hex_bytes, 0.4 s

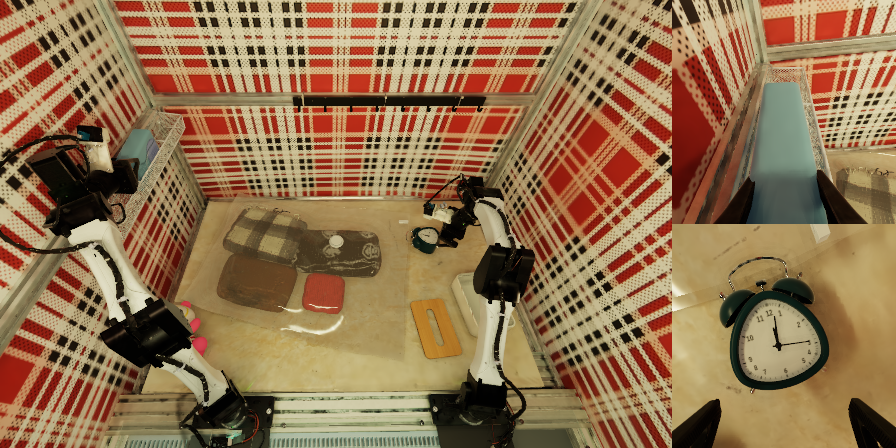R 384 819 626, -21 96 21, 44 -10 89, 91. L -500 463 560, -6 24 97, 100 7 5, 39. Camera 912, 1 78 63, 100 -1 0

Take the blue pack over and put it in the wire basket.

80080080080080080000C80C8037FB80380580953D
